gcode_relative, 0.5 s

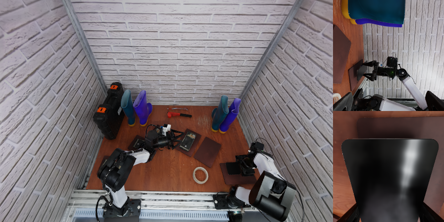R 168 -416 48, 8 -3 -100, -100 0 -8, 73. L 313 -41 208, 17 -99 -1, 3 -1 100, 93. Camera -78 74 936, 64 -4 -77, -6 -100 1

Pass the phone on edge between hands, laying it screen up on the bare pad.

T1 G91 G1 X-0.8 Y-1.8 Z-2.5 A0.0 B0.4 C0.0 S60.2
T2 G91 G1 X0.0 Y0.0 Z0.0 A0.0 B0.0 C0.0 S93.8
